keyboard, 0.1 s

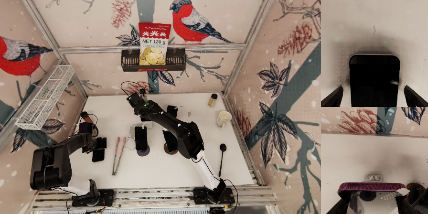R -109 721 582, -4 69 72, 100 0 5, 71. L -410 880 398, -5 96 28, 98 -1 20, 92. Camera 902, -1 78 63, 100 2 0

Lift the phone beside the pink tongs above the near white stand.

R> a1 f3 w2 x16 L> f1 s1
